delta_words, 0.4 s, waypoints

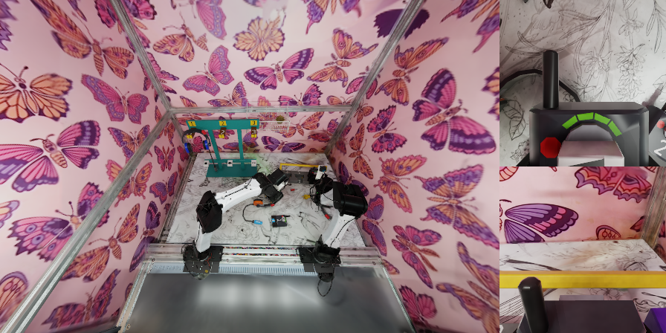R 430 779 577, 11 15 98, 99 -1 -11, 64. L 122 730 379, 31 92 24, 60 1 -80, 64. Camera 872, -2 78 63, 100 2 0

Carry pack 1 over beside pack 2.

R left 7 down 27 near 12 tipnear 5 cw 3 tipleft 2 close 15 L right 58 down 10 near 1 tipaway 1 cw 4 tipright 2 close 14
